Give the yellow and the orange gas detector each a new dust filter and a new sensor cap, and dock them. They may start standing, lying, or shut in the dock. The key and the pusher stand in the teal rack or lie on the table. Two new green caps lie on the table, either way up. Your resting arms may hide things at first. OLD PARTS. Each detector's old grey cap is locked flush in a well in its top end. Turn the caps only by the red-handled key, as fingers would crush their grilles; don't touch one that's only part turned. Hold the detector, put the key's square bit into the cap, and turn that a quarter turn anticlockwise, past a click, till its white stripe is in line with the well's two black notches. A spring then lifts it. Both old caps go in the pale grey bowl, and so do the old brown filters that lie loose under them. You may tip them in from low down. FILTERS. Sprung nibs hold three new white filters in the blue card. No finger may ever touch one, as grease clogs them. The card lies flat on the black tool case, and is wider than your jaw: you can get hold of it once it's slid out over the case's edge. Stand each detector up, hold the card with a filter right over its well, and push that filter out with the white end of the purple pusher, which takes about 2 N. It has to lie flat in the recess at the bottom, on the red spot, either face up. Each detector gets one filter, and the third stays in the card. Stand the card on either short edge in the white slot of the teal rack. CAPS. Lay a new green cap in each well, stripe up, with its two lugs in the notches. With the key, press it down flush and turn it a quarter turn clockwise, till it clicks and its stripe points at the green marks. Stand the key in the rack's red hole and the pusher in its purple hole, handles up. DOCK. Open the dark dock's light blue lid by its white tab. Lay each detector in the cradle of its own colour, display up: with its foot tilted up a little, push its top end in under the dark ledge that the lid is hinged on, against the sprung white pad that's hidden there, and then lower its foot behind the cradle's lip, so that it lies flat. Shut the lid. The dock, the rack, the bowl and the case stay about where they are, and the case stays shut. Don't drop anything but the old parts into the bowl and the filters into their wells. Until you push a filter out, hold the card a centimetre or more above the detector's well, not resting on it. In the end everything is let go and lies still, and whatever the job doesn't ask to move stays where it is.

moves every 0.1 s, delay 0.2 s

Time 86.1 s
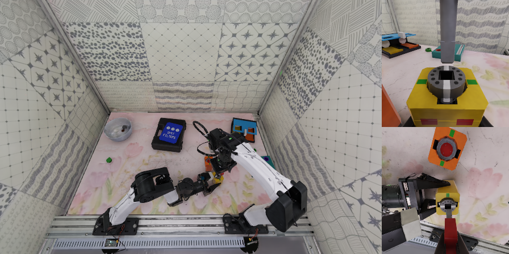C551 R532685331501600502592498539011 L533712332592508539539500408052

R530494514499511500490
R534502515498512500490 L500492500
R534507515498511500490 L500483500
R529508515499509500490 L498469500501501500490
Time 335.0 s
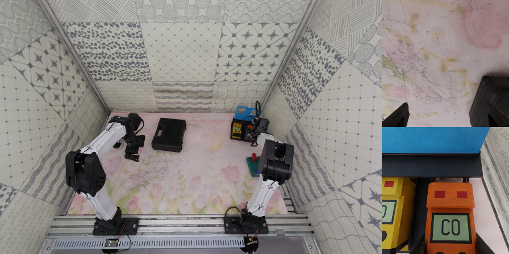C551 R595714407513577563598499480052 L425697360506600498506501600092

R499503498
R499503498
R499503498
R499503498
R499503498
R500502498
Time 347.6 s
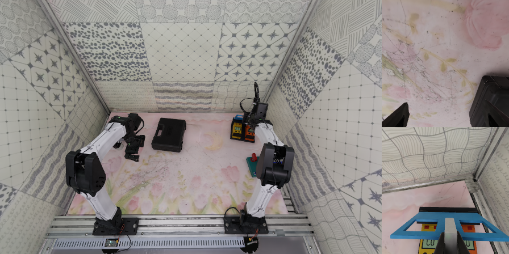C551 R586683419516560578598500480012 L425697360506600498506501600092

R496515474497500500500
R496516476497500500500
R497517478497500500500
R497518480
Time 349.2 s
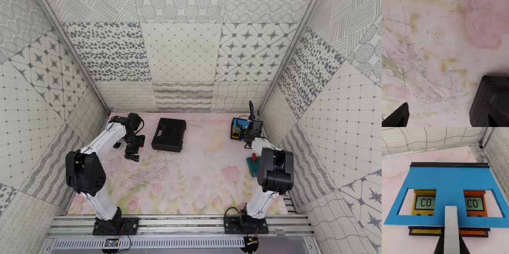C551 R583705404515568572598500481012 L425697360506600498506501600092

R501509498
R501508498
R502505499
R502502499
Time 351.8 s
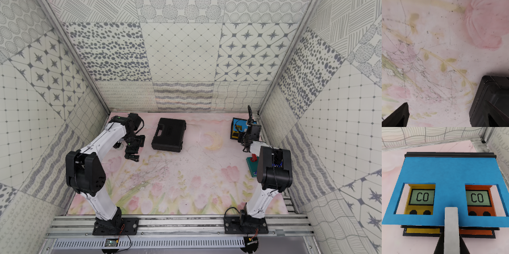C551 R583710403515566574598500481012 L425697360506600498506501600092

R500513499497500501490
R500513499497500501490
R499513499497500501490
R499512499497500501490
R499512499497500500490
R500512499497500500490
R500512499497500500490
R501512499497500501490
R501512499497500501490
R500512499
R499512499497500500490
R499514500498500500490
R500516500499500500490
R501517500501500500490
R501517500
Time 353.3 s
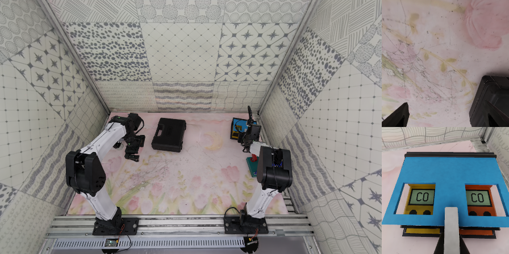C551 R583710403515565574598500481012 L425697360506600498506501600092

R500515500
R500514500
R500514500
R500514500
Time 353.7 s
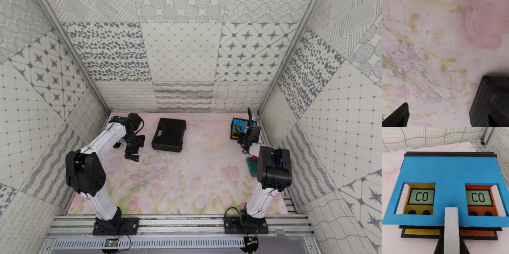C551 R583711403515563576598500480012 L425697360506600498506501600092

R499514500
R499514500
R499515500
R500515500
R500514500
R500514500
R499514500
R500514500
R500514500
R500512500498500500514
R499509500498500500511
R499508500498500500509
R501497500
R501486497502500500505
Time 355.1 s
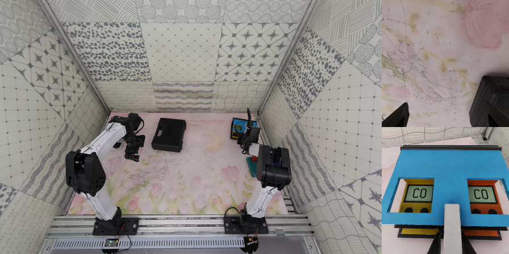C551 R583714403515565575598500480023 L425697360506600498506501600092

R499481492502500500505
R496467483502500500521
R495451478503500499518
R495432474504500499540
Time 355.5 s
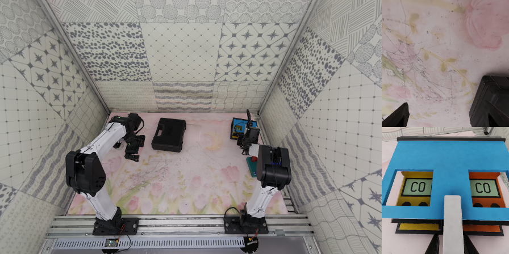C551 R582715401515567573598500480031 L425697360506600498506501600092

R494425471503500499540
R496448477501500500534
R498473485499500500514
R499491494498500500506
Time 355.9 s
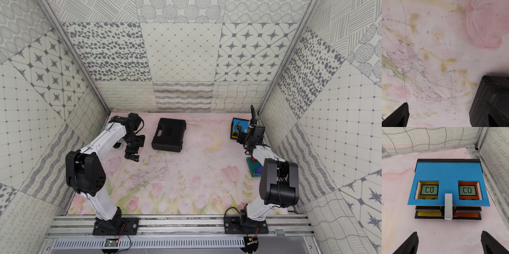C551 R581697394515563576598500481083 L425697360506600498506501600092

R500495497
R500491500
R501489501
R501488503
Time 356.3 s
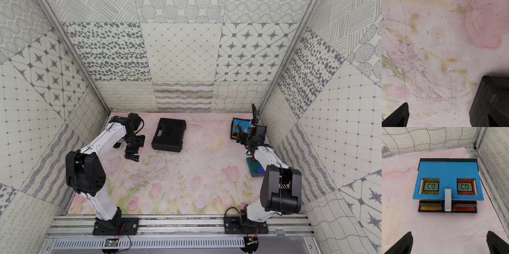C551 R581695391515565574598500481092 L425697360506600498506501600092

R501488503
R500489503
R500492501
R500494501
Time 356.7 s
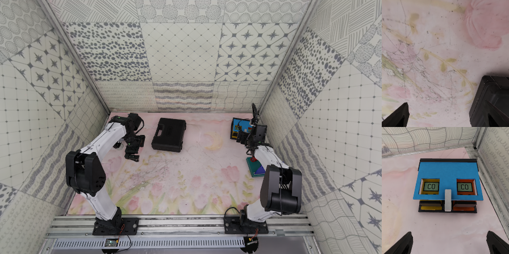C551 R581694391515565574598500481092 L425697360506600498506501600092

R501496500
hold
hold
hold
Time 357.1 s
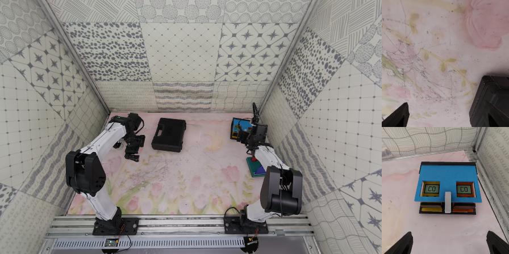C551 R581693391515564575598500481092 L425697360506600498506501600092

hold
hold
hold
hold
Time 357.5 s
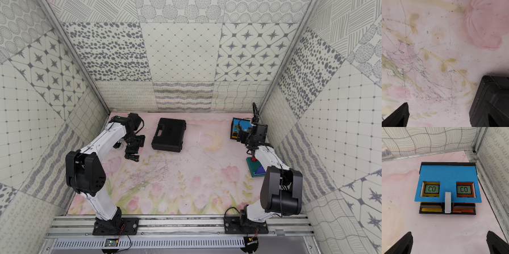C551 R581693391515564575598500481092 L425697360506600498506501600092

hold
hold
hold
hold
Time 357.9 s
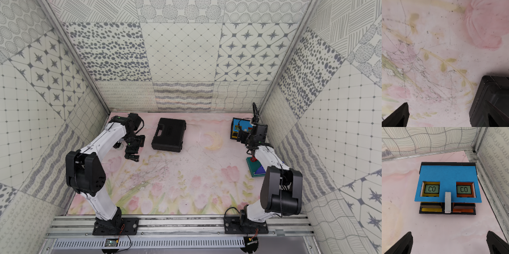C551 R581693391515564575598500481092 L425697360506600498506501600092

hold
hold
hold
hold
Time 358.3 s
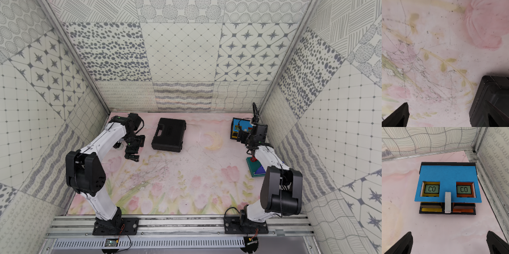C551 R581693391515564575598500481092 L425697360506600498506501600092

done
